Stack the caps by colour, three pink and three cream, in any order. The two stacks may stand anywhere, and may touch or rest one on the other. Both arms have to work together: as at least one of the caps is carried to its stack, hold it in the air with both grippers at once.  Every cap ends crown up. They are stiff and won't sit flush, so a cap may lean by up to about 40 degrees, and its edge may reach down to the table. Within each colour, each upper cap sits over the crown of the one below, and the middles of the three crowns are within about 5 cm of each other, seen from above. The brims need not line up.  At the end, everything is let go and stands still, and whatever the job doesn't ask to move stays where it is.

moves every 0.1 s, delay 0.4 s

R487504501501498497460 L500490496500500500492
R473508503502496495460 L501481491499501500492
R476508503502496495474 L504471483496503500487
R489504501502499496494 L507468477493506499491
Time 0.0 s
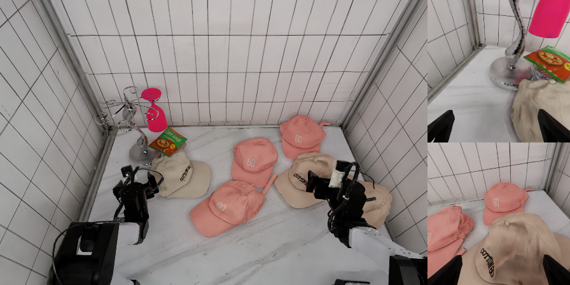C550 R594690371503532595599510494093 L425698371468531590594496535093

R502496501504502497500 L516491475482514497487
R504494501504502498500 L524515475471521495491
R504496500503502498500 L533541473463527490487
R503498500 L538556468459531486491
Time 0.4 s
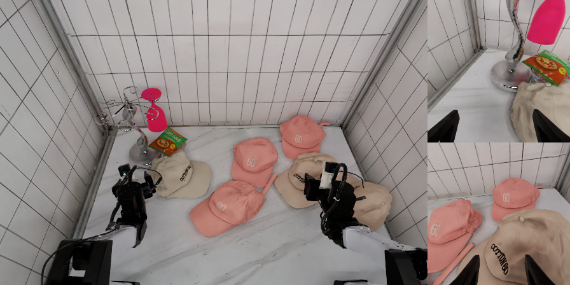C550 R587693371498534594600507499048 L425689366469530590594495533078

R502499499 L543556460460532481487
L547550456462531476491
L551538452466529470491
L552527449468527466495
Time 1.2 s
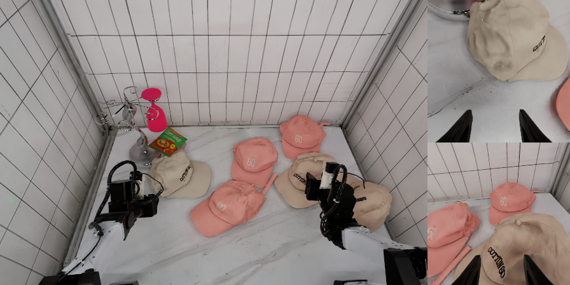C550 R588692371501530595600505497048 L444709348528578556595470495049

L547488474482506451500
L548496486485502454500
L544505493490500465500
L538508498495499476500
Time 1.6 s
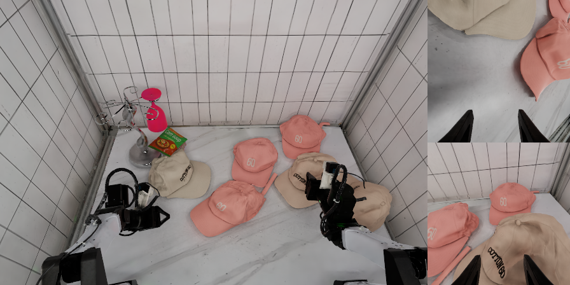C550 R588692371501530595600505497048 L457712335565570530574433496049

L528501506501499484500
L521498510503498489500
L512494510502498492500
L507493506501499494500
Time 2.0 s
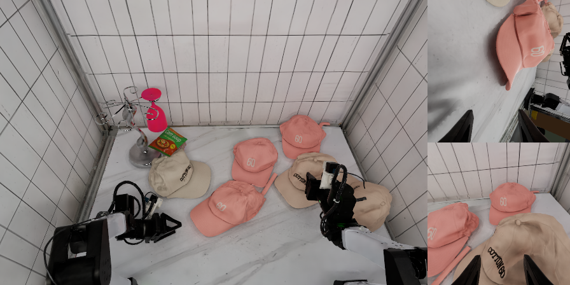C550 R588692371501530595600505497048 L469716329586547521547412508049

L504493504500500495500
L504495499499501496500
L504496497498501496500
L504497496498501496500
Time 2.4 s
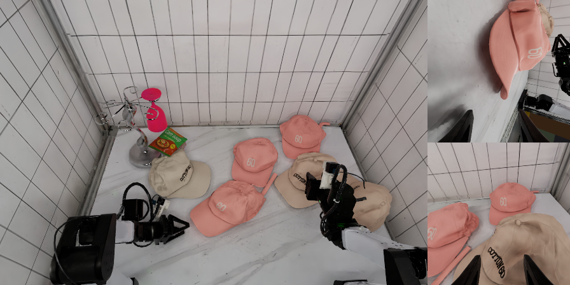C550 R588692371501530595600505497048 L473717332588541524541409506049

L503498496498501497500
L503499496
L501500497
L501500498
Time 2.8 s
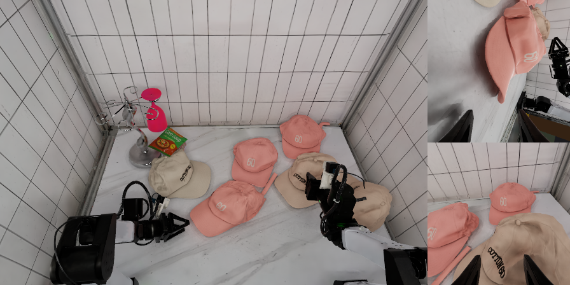C550 R588692371501530595600505497048 L474716333588540525540408506049

hold
hold
hold
L508506503500501500500
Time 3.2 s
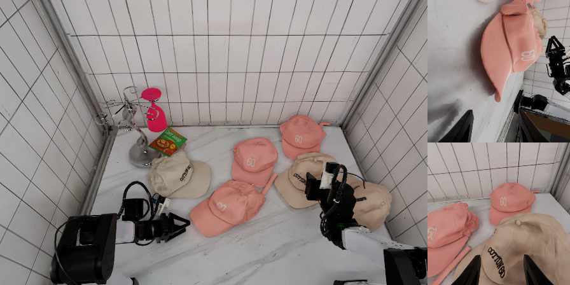C550 R588692371501530595600505497048 L475716332589538524538408506049

L516511507500502500500
L523511510
L525507515
L520502518505497501500
L515500520505496502500
L507500519505495502500
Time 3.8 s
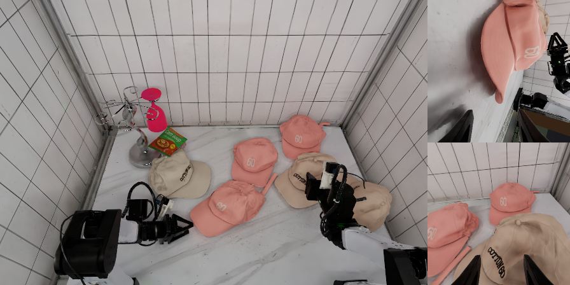C550 R588692371501530595600505497048 L480719331591538518537407509049

L503500516504495502500
L500496514504495501485
L499492512504496501485
L500484511505497500478
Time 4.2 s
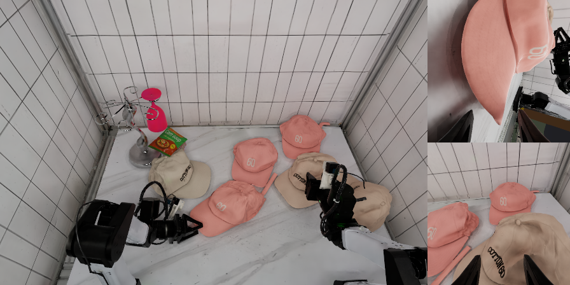C550 R588692371501530595600505497048 L486720332591537516536407507048

L501477510507497499485
L502471510507498498481
L502471508506498497488
L503474506504499497487
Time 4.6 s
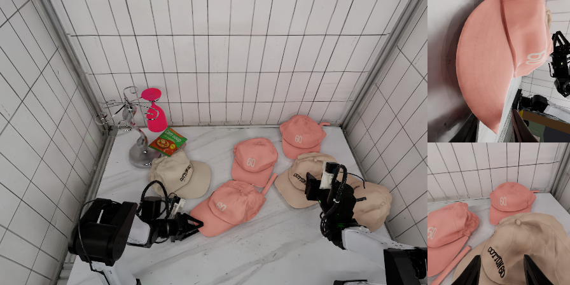C550 R588692371501530595600505497048 L486719333591536518535407508027

L503475506504499498491
L503480506502499499492
L503483507501498500493
L502468507501498501493
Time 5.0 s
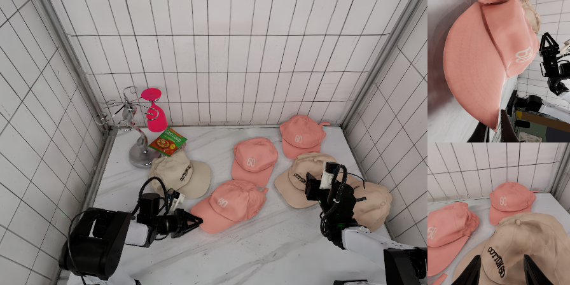C550 R588692371501530595600505497048 L487711335593532521532405503009

L501451507
L500432508503498501493
L499424508502498501494
L499449505
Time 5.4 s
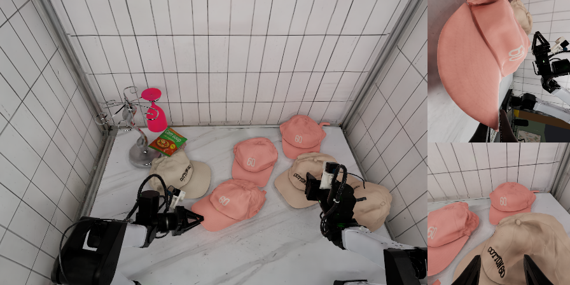C550 R588692371501530595600505497048 L489706334593530520530405503007

L498475502498498502494
L498497500496498502494
L498499502499498502494
L499494505503498501494
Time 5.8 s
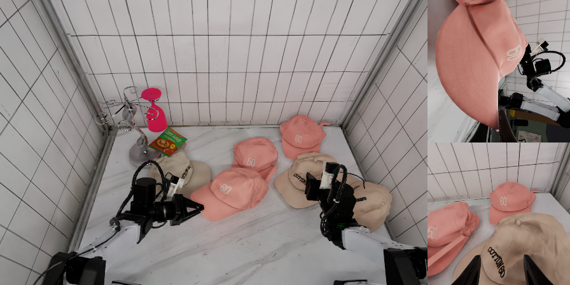C550 R588692371501530595600505497048 L489683337594528522529404497007

L499493507505498501494
L499492507505498501494
L500491506505499500494
L500491505505499500494
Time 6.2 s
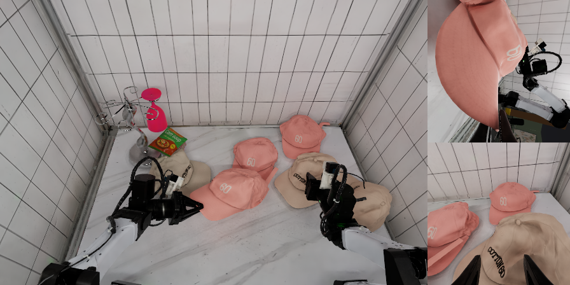C550 R588692371501530595600505497048 L489684335593531519531405505007

L500492504504500500494
L500494503503500500494
L501496502
hold
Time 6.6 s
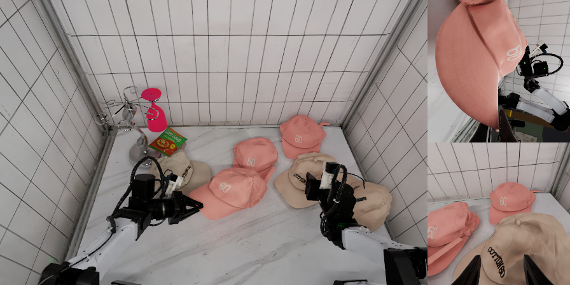C550 R588692371501530595600505497048 L488684336592532521532405504007

hold
hold
R490503503500499500500 L500489501
R480505505500498499500 L500478502501500500494
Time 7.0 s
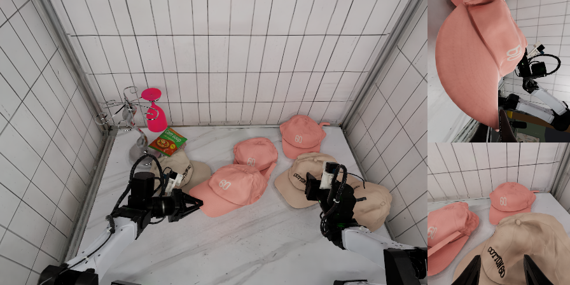C550 R588692371501530595600505497048 L488682337592531522532405502007

R462509509500494494500 L490466505505495497494
R452511513500490489500 L479462506507490495494
R443506519504481479500 L460478506512482491494
R438497525508472470500 L445493508517476488494
R436493526513465463500 L441500503516479489494
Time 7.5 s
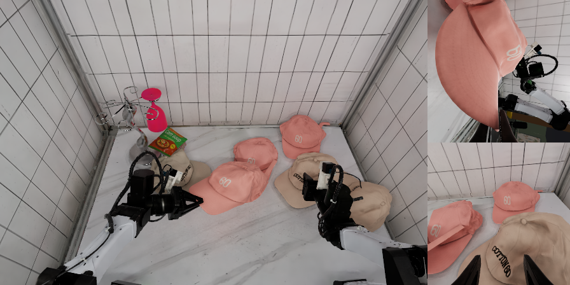C550 R582694371498532595600503501048 L489676338593529524531405497007

R433493523516459460500 L443491501514485491494
R431497516520456459500 L456476500513494494494
R429500511522454459500 L468476495509500496494
R427502505526453460500 L486488492503505497494
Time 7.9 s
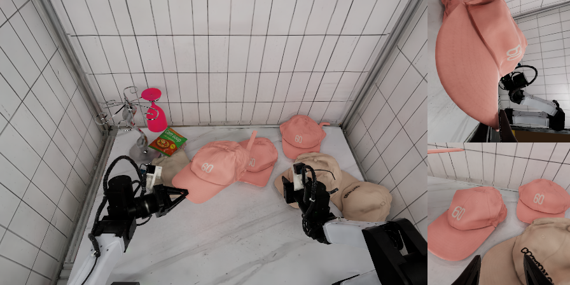C550 R563699376482535592594480526048 L472672340585517550525404490007

R426503502529453462500 L496493493500506498494
R428506496533453464500 L501497495499504498494
R429508492536453466500 L500501498498502498494
R429513489539454470500 L499503499497501498494
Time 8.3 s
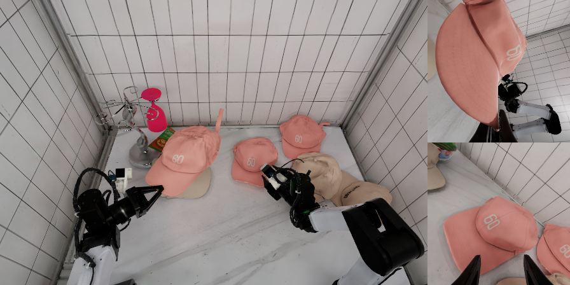C550 R543701380456533583560442555048 L459666341580507559523405480007

R428518488541454473500 L499503499497501498494
R434526494534463480500 L498503500
R441532499527472486500 L498503500
R455530502518483492500 L499502500
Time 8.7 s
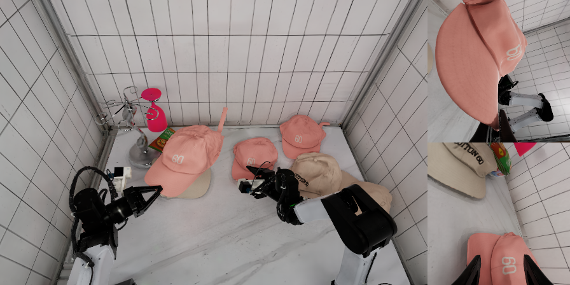C550 R523704379431529566510413549048 L459664340582505557521405478007

R466528504512489496500
R481517502507494498500
R489508502505497499500
R494503500503498500500
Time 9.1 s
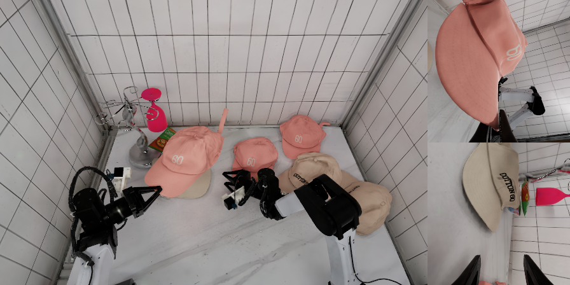C550 R504714378417527549483404523048 L459664340583505556520404480007

R494503499502498500500
R494504499
R494504499
R495505499
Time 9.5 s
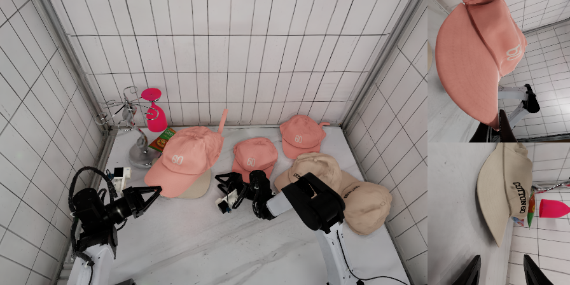C550 R501718379416526547480403517048 L459664340583505556520404480007

R497506498
R499505499
hold
hold
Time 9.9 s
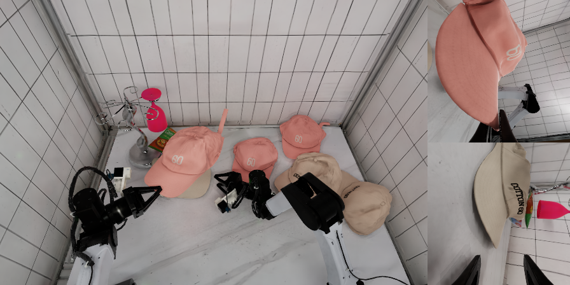C550 R499717379415525547480403515048 L459664340583505556520404480007

hold
hold
hold
R491501508501498501500
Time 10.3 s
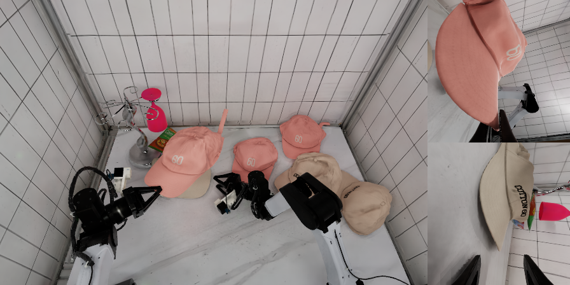C550 R499719379415525546480403515048 L459665340583505556520404480007

R480503516501496501500
R475504518501497501500
R476507512
R482510505497499498500
R486511504496500498500
R493509504496501498500
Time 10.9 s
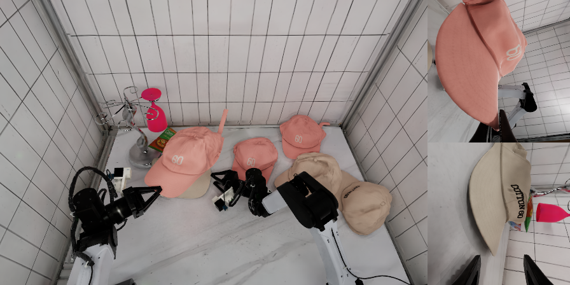C550 R494717384413521545482402511048 L459665340583505556520404480007

R497508504497502498500
R501505502498502500485
R502502501499502502485
R503497500500502506477
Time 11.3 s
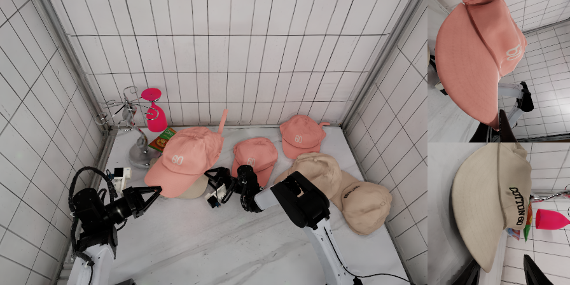C550 R488718385412521543482402511048 L459665340583505556520404480007

R503493500501502510485
R505489498502502512481
R506487497503502514488
R508485495502502512486
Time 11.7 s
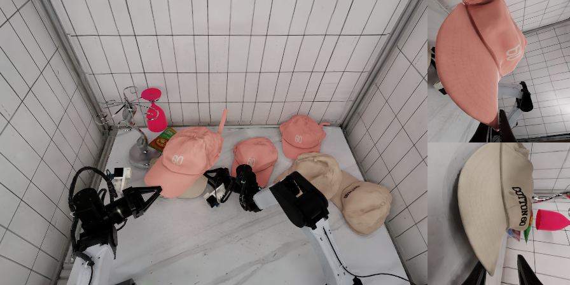C550 R488718386412520543483402510027 L459665340583505556520404480007

R509483494502502510493
R514486486501501506500
R519488481500501504500
R524486474500501503500
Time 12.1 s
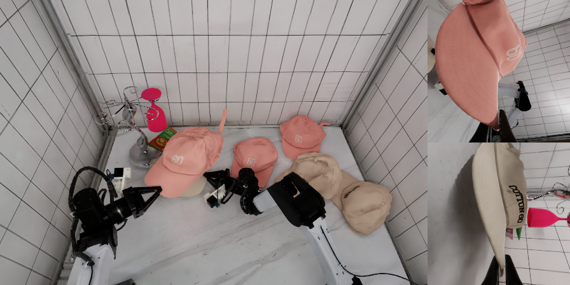C550 R488715385411508544495400507004 L459665340583506556520404480007

R528486469499501503496
R523485475499501503496
R523483475500501503496
R525482474500502503496
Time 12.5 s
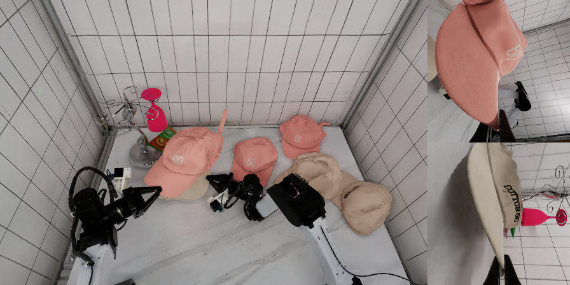C550 R492715379410505544498400506004 L459665340583506556520404480007

R524467476501502503496
R520451483502502503496
R516438489503502504496
R515432491504502504496
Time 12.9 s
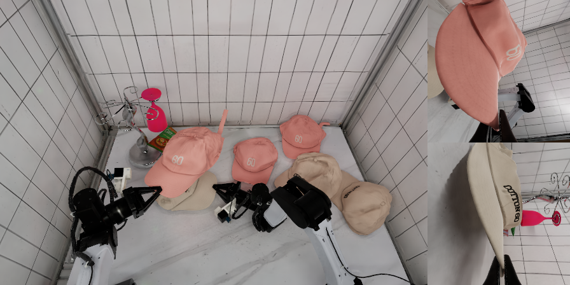C550 R499715368410506543497400508004 L459665340583506556520404480007

R512453494502502503496
R509477498
R507497501497502500496
R507502501496502499496
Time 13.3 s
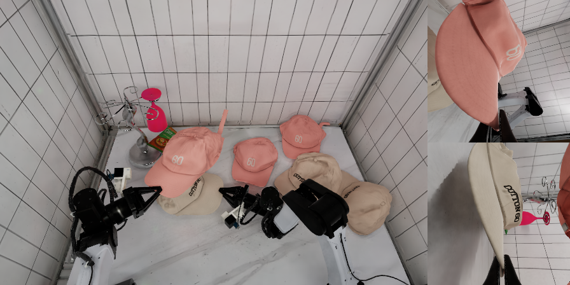C550 R504701362410503543499400506004 L459665340583506556520404480007

R507498501498502500496
R507496501
R505493502
R503490502
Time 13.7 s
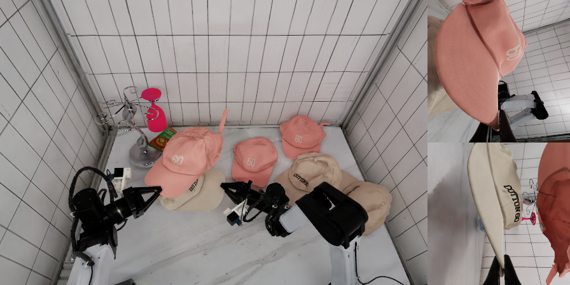C550 R504696361410503543499400505004 L459665340583506556520404480007

R501490501
R501493500
R500497500
hold
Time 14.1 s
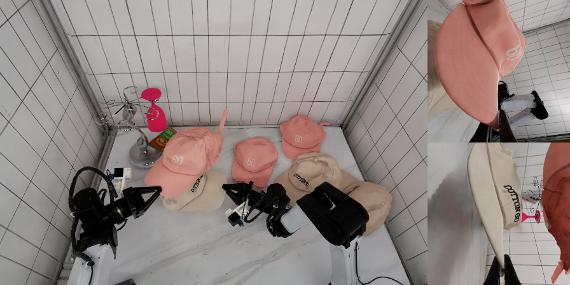C550 R506697361410504544499400507004 L459665340583506556520404480007

hold
hold
R511497499
R522494499500502500496
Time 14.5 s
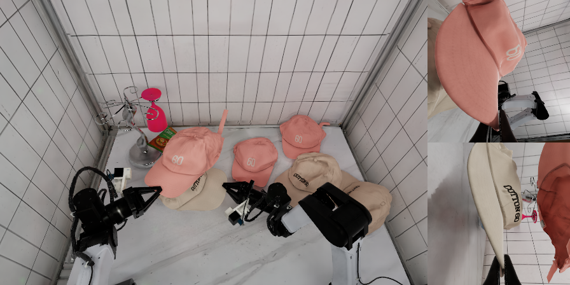C550 R506695361410503544500400507004 L459665340583506556520404480007

R542491496499509501496
R553487493499515501496
R559485491499527501496
R562482495501538501496
R565479501503546501496
R568479505504551501496
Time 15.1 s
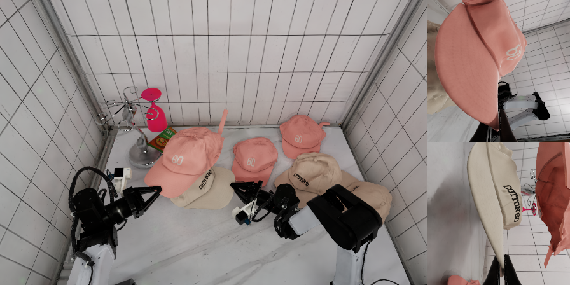C550 R518694360414505551500400509004 L459665340583506556520404480007

R574481506504554502496 L497508502
R580483505504556502496 L494517504
R585487501503557503496 L490532506500499501494
R587489498502557503496 L487540506
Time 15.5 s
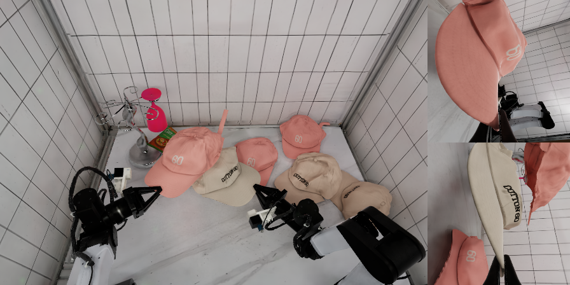C550 R536686356439501579505400505004 L459665340583506556520404480007

R587494495500556505496 L482548507499499504494
R586498493499556507496 L478553508498498506494
R583501492499548508496 L479555505497499507494
R581500493500541508496 L482555502496500506494
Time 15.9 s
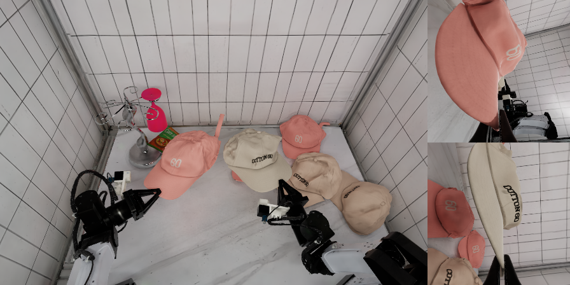C550 R558678357487493599510401495004 L456675342581507558519403486007

R567497494500528506496 L489546500499501505494
R549496493500515504496 L495540499501502504494
R524498497499505502496 L499529499503502503494
R507505501 L500523500504502502494
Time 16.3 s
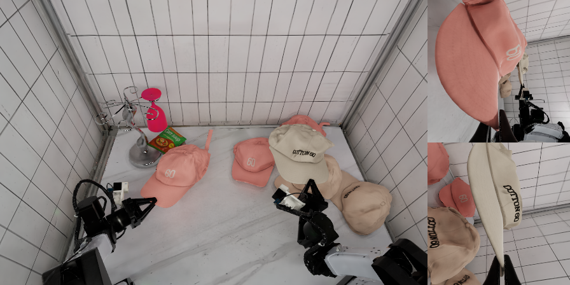C550 R584677356536494593513401488004 L449694343578516561523403495007

R496512505495497498496 L500518500504501502494
R494511505495497498496 L500515501504501501494
R495509504496497498496 L500512500503501501494
R496505502498498499496 L500510500
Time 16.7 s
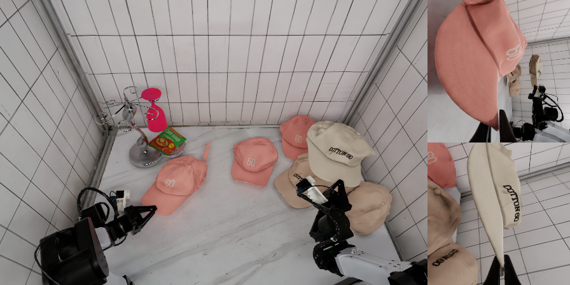C550 R598673353552492585516403481004 L448706343578519560526403497007

R497503501 L500508500
R499502501 L501507499
L501505499
L501503498
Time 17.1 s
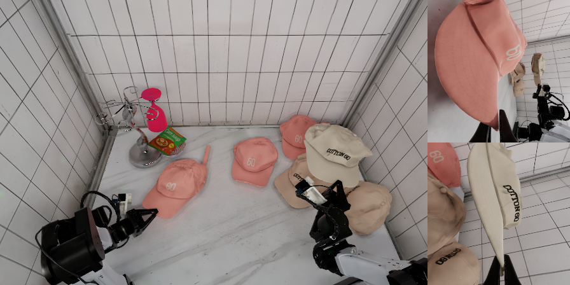C550 R597676354550494586515402485004 L447710343578520560528404495007

L501505498496500498540
L501508497492499498540
L501511497488498497527
L501512497485498497500
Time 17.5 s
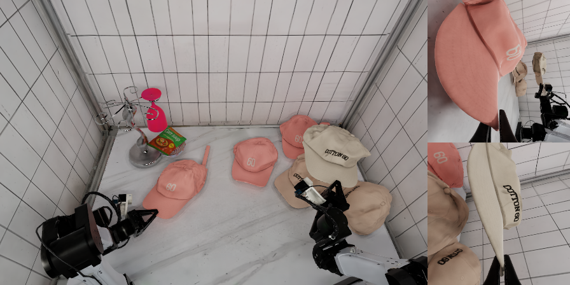C550 R597676354549495587514402486004 L447712344577520560529405494007

L500512498484497498500
L500512499483497498500
L500511499483497499500
L501511498482497498500
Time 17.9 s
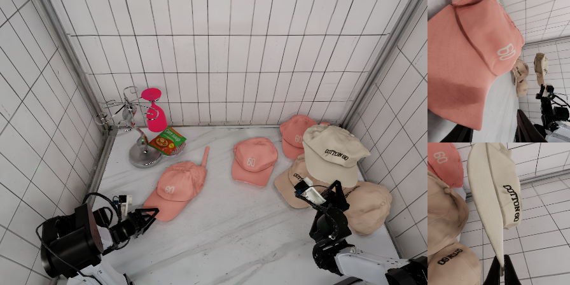C550 R597676354549495587514402486004 L447714343577523560529404500046

L502508498486498498500
L502506497489499497500
L502504498492499497500
L502502499494500497500
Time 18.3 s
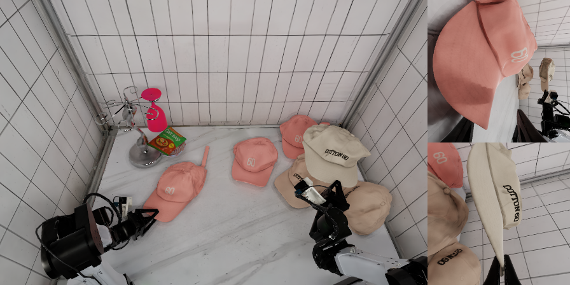C550 R597676354549495587515402486004 L446717343574531559530405512046

L502501499495500497500
L502500499495500497500
L502501499496500498500
L502501499497500498500
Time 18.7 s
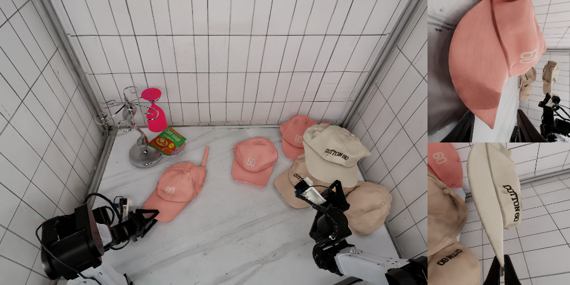C550 R597676354549495587515402486004 L446718343574534559529406518046

hold
hold
hold
hold
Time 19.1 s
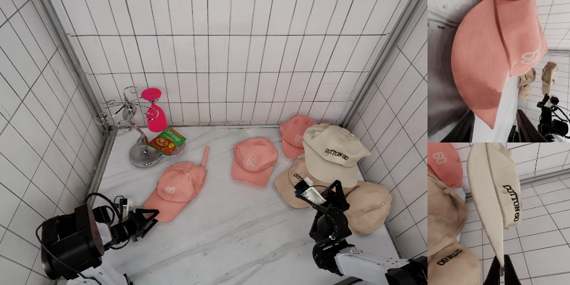C550 R597676354549495587515402486004 L446718342574535557528406521046

L495499496
L490499492
L484498487
L481497482
